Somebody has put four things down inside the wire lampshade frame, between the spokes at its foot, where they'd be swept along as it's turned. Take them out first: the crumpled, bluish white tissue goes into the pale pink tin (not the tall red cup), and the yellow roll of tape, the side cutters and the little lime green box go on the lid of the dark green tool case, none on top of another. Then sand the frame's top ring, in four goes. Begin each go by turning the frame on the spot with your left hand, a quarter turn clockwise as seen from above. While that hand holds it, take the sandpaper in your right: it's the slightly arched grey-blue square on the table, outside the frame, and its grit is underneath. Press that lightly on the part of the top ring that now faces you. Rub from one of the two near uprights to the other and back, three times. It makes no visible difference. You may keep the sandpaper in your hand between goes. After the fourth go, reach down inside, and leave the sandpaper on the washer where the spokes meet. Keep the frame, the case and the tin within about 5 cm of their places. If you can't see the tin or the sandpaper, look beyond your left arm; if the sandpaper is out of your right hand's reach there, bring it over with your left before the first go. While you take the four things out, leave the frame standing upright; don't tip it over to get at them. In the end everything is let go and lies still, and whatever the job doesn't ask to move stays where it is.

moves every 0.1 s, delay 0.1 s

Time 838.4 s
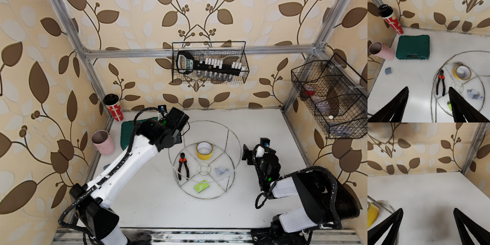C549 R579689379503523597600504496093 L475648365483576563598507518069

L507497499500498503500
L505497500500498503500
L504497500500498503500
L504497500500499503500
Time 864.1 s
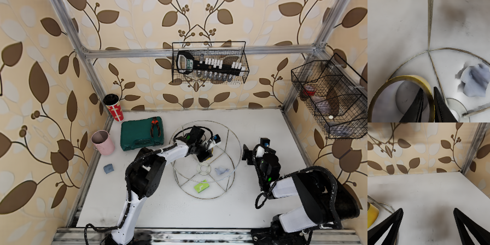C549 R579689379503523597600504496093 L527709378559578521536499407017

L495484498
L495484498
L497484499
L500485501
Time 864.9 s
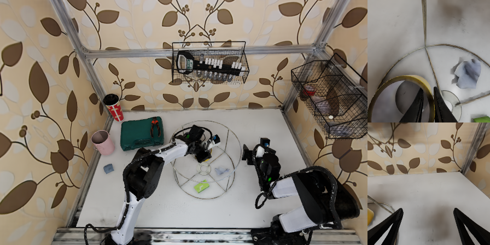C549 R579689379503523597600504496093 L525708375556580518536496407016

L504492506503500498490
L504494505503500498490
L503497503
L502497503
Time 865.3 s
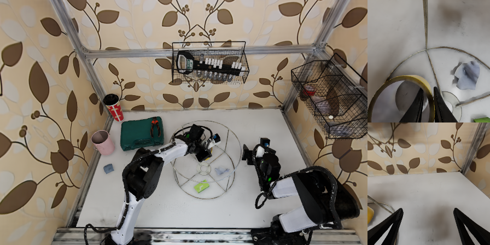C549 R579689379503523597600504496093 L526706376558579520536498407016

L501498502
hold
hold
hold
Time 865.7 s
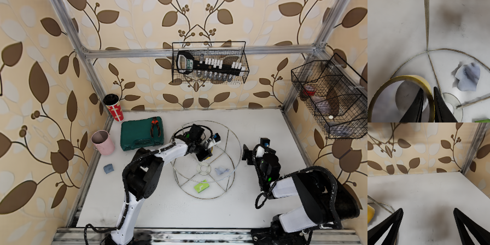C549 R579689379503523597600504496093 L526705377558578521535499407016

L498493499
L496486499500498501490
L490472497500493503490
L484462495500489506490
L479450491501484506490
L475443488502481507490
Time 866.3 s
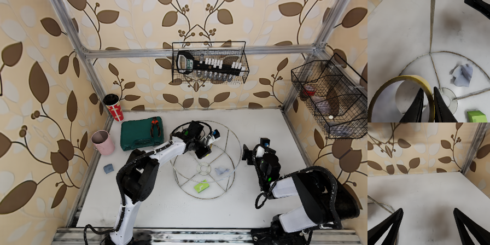C549 R579689379503523597600504496093 L523696377556578527541502409016

L474442484501479507490
L472445482500479508490
L469449487499478508490
L466451492499478508490
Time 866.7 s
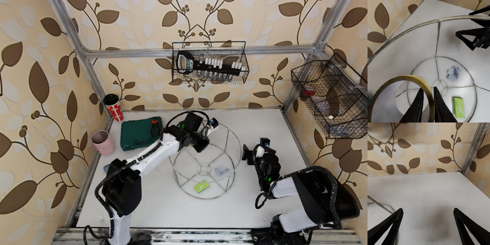C549 R579689379503523597600504496093 L518671373549577541555509417016

L458457502498478506490
L451463510498478504490
L450480517496481503490
L448493523496482503490
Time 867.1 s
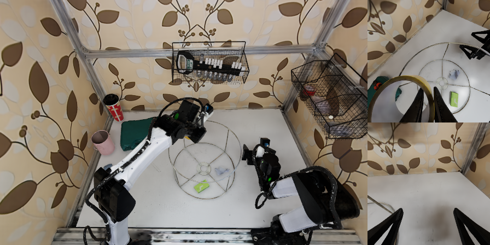C549 R579689379503523597600504496093 L510651375541574553569513429016

L451502525495484502490
L468509516495489503490
L471511518495491502490
L471515522496491501490
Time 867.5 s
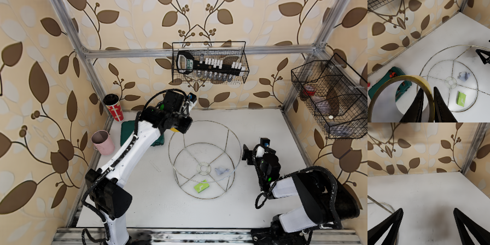C549 R579689379503523597600504496093 L496646382534574558579512439016

L465519529495489500490
L471523526495491501490
L474526527495491500490
L476529527494492499490
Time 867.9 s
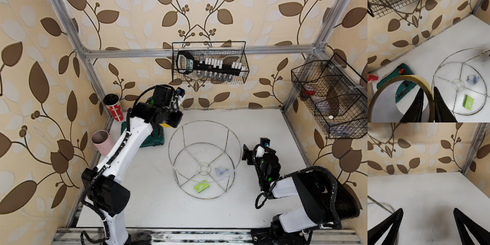C549 R579689379503523597600504496093 L485645388528573562584512448016

L472530532495491499490
L475528529495492499490
L475529529496492499490
L476530529496492498490
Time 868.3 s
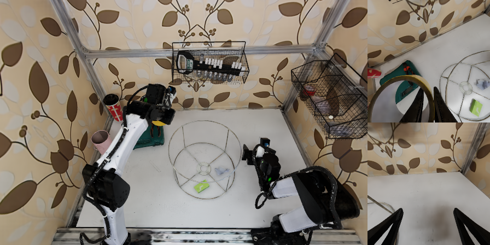C549 R579689379503523597600504496093 L476649396523575563589510455016

L472532532496491497490
L476531528496492498490
L476533528496492498490
L476534528496492498490
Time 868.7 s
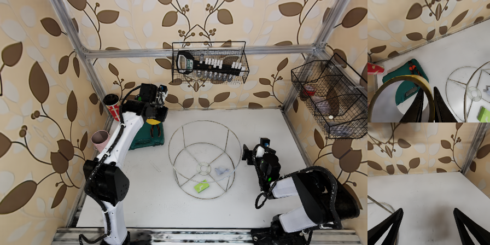C549 R579689379503523597600504496093 L468653402519575563592509462016

L472536531496491497490
L475535527496492498490
L475537527496492498490
L476537527496492497490
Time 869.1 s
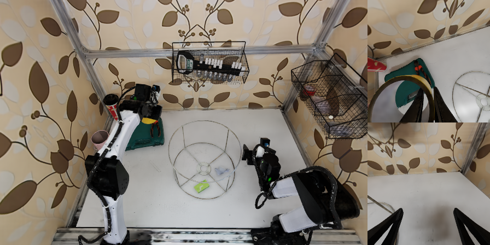C549 R579689379503523597600504496093 L460658409515575564595507469016

L473539530496491497490
L476536525496492497490
L474539525495492498490
L474540526496492497490
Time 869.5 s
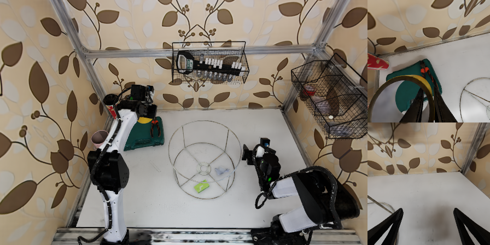C549 R579689379503523597600504496093 L452664415512576564597505477016

L472542529496491497490
L476541523495492497490
L476544522496493498490
L476546522497493498490
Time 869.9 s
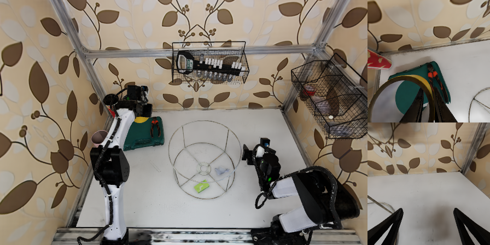C549 R579689379503523597600504496093 L444670422508576565599503484016

L474548524497493497490
L478543520497494498490
L483545515497495498490
L489544509497496498490
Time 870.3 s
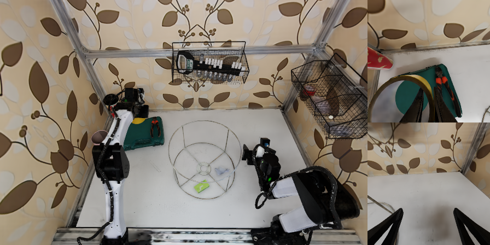C549 R579689379503523597600504496093 L437677428506576565599502489016

L493544508498497499490
L493548505496497499490
L492544504495498499490
L492541502495498499490
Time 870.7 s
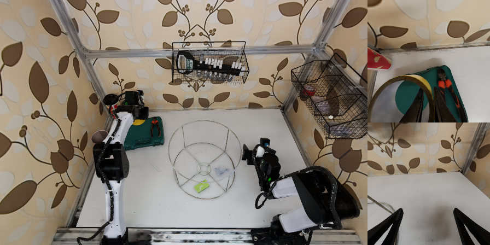C549 R579689379503523597600504496093 L437682430505574567600501491016

L493542500494498499490
L494544498493498499490
L495544496492498499490
L496544496492498499490
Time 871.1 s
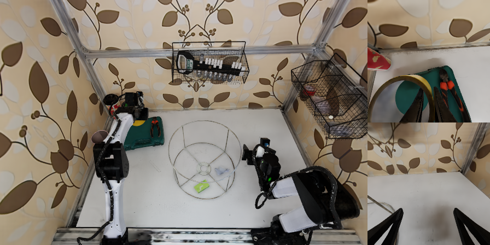C549 R579689379503523597600504496093 L436684430505574567600501491016

L496546495492498499490
L495544496492498499490
L496541496493498499490
L496536497494499499490
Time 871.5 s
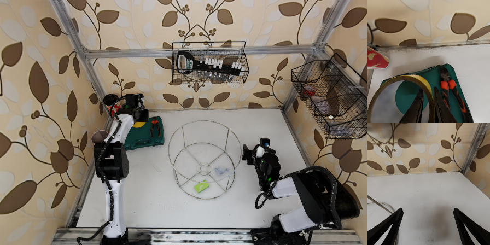C549 R579689379503523597600504496093 L436687430505575566600501491016

L495536497494499500490
L496534497493499500490
L495532497494499500490
L496530497494499500490
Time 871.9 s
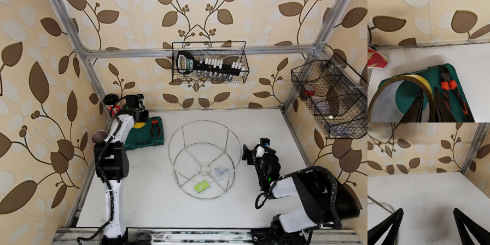C549 R579689379503523597600504496093 L436689430505576565600501491016

L496522497495499500490
L498511498
hold
L501497499
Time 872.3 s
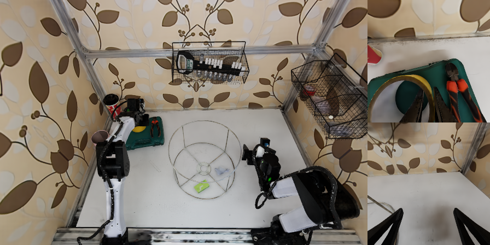C549 R579689379503523597600504496093 L434696429505579561600500492016

L501497499
L501497499
L500497499
L501497499
L501497499
L501498499
L501498500
L501498500
L501498500
L501498500
L501498500
L501498500
L500498500
L500498501
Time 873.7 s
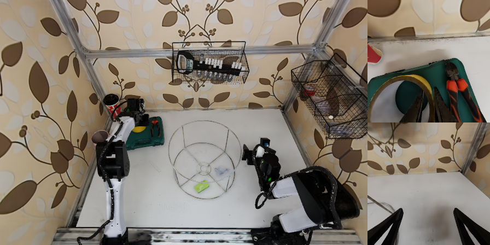C549 R579689379503523597600504496093 L434696429505579561600500492016

L500498501
L500498501501500500522
L500498501501500500522
L500498501501500500517
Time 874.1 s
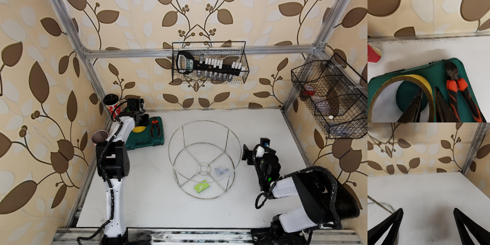C549 R579689379503523597600504496093 L434696428505579561600500492028

L500498501
L500498501
L500498501
L500491499
L500485496
L502472489499501500500
L503459482498502501500
L512446472498505503500
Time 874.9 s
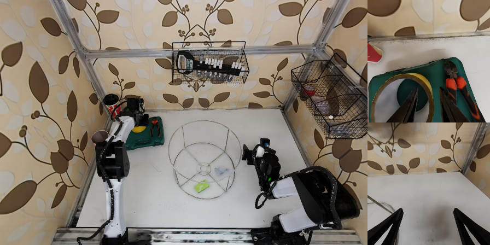C549 R579689379503523597600504496093 L434694427505580560600500492037

L521439466499508505500
L528448462499510506500
L532465461497511507500
L530484460494511507500
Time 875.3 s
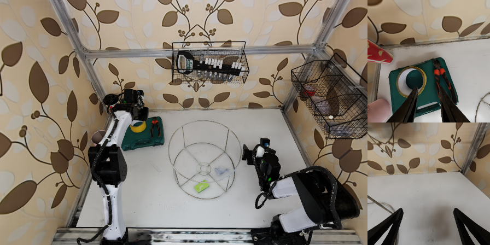C549 R579689379503523597600504496093 L442671418507577563599503485037

L517501471493508507500
L515503470493507507500
L516498468494508507500
L522491462495509507500
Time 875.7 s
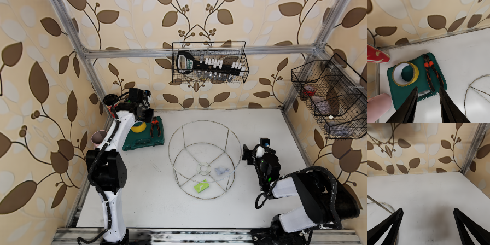C549 R579689379503523597600504496093 L448669411509580559597506478037

L519489470497508506500
L519488470498508506506
L518492468496508507506
L521495463495509508500
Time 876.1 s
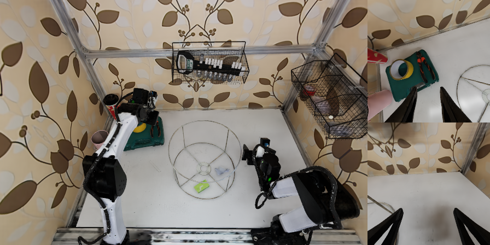C549 R579689379503523597600504496093 L456663403511580558595509470041

L517497470495507507500
L518495469495508506500
L517495468495508507500
L521494463495509508500
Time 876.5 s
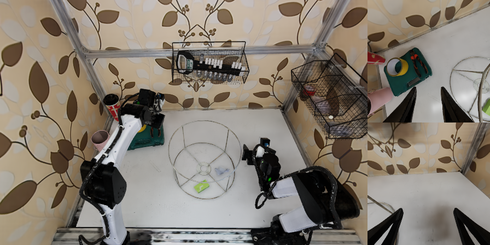C549 R579689379503523597600504496093 L463659394512582556592513462042

L517496469496507507500
L518497468496508506508
L518500468495508507508
L523502465495509507500
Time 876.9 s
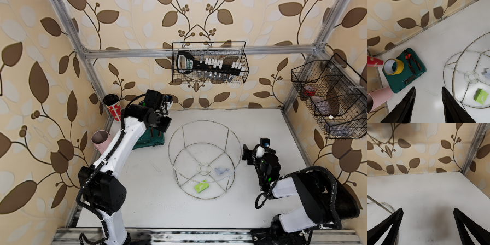C549 R579689379503523597600504496093 L471655387514583554588515455047

L518503471495508507500
L519505470496508506505
L519509469496508506500
L523511466495510506500
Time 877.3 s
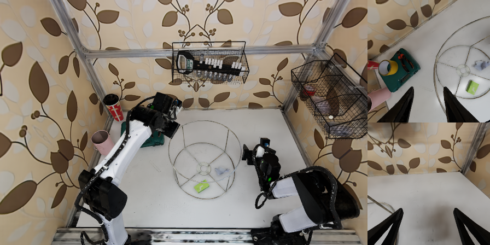C549 R579689379503523597600504496093 L480654378516584551583517447052

L518509472496508505500
L517515474495508504500
L517522473494508504500
L521527470494510504500
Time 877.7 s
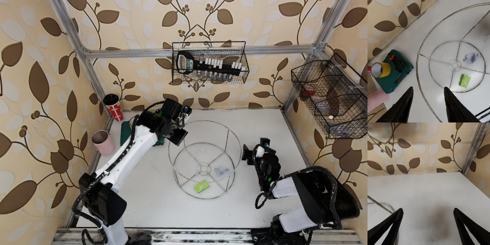C549 R579689379503523597600504496093 L487656370519586547577517439054

L520522476495509503500
L520524480495509502500
L520526483494508501500
L523534480492510501500
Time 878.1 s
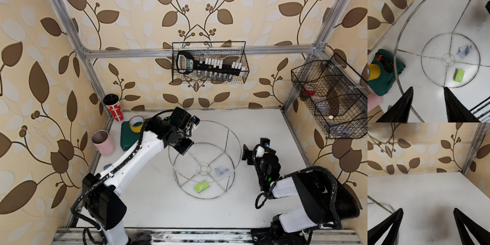C549 R579689379503523597600504496093 L493663363520589541572516432054

L521531481492509501500
L521536482490510501500
L521542484488510502500
L523552482485511503500
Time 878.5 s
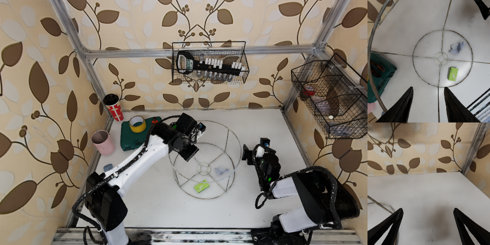C549 R579689379503523597600504496093 L499668358523591535567511426054

L519548483486510503500
L517547478485510503500
L517544475484510502500
L518547471483511502500
